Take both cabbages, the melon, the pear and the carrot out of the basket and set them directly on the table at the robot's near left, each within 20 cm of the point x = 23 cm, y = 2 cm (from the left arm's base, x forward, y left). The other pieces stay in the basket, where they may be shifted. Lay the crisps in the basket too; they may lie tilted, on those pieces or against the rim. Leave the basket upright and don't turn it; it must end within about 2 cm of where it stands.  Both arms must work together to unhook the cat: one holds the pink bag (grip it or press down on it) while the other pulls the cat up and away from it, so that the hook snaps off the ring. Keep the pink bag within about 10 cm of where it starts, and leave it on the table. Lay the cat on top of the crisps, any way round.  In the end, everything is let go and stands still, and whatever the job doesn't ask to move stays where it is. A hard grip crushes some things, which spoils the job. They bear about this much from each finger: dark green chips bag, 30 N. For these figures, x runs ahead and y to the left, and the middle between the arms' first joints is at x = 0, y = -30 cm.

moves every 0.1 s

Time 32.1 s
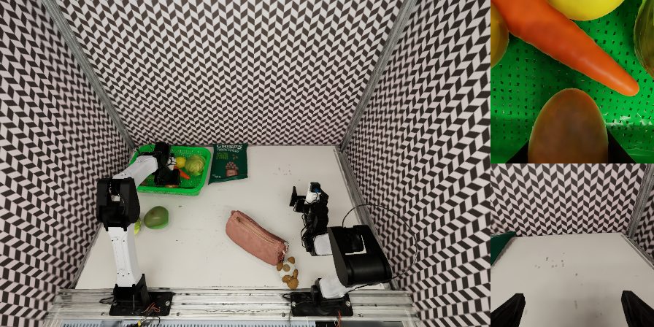C551 R563691375505516599600502494093 L415715398501597523600499501050

L500501499500500500495
L500501499500500500495
L500501499500500500495
L500501499500500500505
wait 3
L499481502505500500500
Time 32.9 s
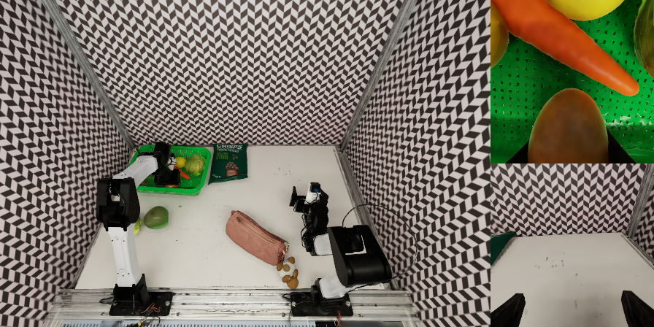C551 R563691375505516599600502494093 L415715398501597523600499501050

L499461505510500500500
L498442508515500500500
L497424513520499499500
L497413514523499499500
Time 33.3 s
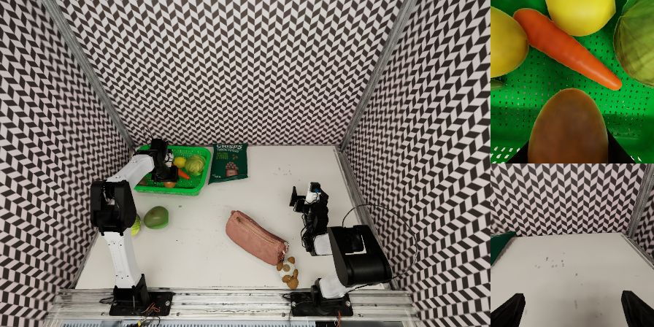C551 R563691375505516599600502494093 L415705399501595531600499500050

L497412513523499499500
L501421497521502499500
L506429483520505499500
L510447469515508499500
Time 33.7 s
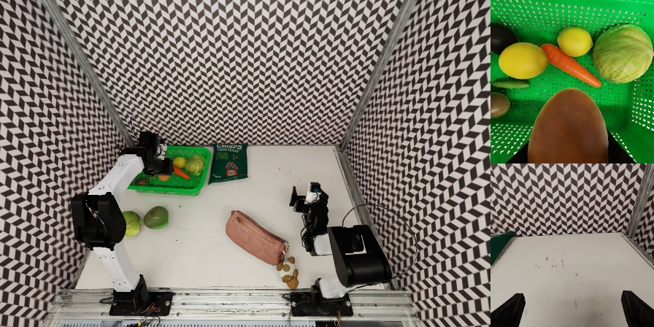C551 R563691375505516599600502494093 L415687395502589546600499499050

L514462464511510499500
L516475466508510499500
L514483480507508499500
L514484479507508499500
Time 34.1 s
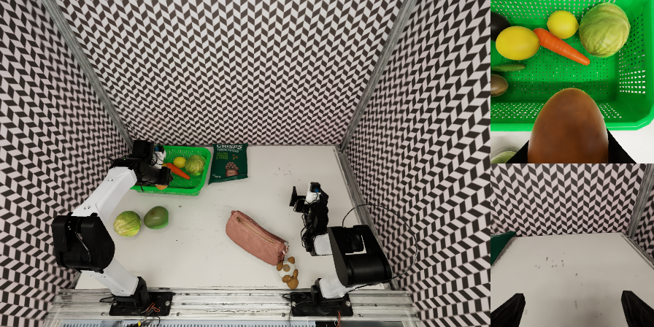C551 R563691375505516599600502494093 L418684383506588547600498491050

L514483476507509499500
L516483467507510499500
L513479478508508499500
L513480478507508498500
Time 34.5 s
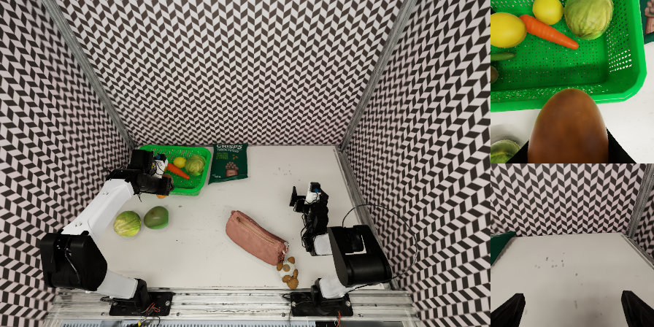C551 R563691375505516599600502494093 L421683372510588547599498483050

L514485474506508498500
L516489464504510499500
L513487473505508499500
L513485474505508498500
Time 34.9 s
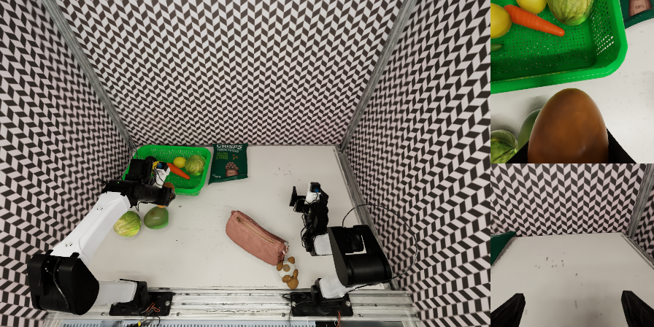C551 R563691375505516599600502494093 L425683362514587547597498475050

L513488470504508498500
L516492461503509499500
L513490471503507499500
L512490471503507499500
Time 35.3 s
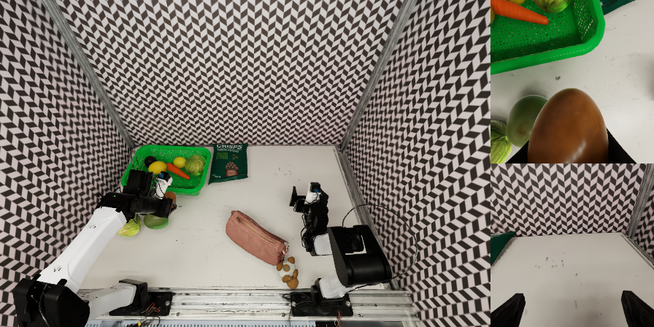C551 R563691375505516599600502494093 L429683352517587546595498468050

L512492469502507499500
L515495459502509499500
L511493470502507499500
L509497471502506499500
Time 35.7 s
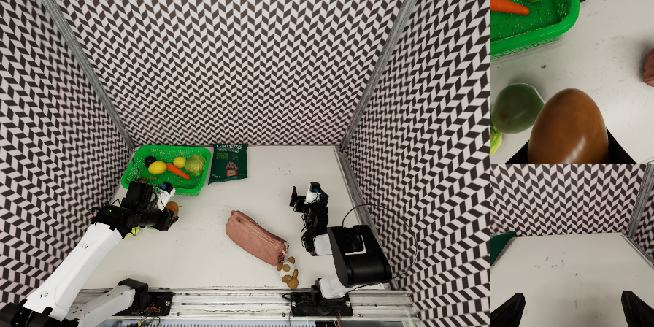C551 R563691375505516599600502494093 L433683341522587545592498460050

L509504470500506499500
L512509462500507500500
L508503473501504499500
L505509479501502500500
